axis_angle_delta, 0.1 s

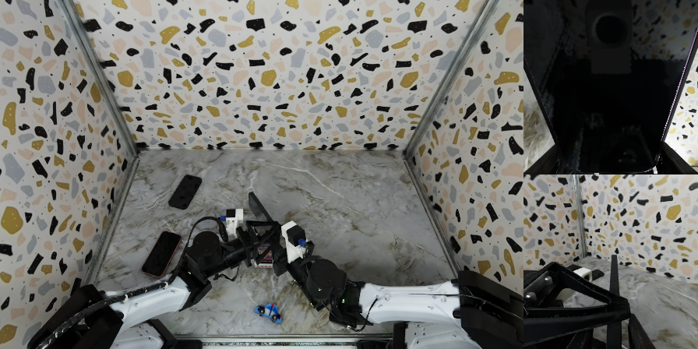R 228 17 242, 86 52 0, 52 -86 1, 31. L 234 23 223, 46 -89 -2, 2 -1 100, 74. Camera -138 62 889, 65 -1 -76, 0 -100 1

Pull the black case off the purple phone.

right position: 0.3 -0.1 -0.6; rotation: -0.82 0.56 -0.07 1.0; gripper: 3.2
left gripper: 5.0
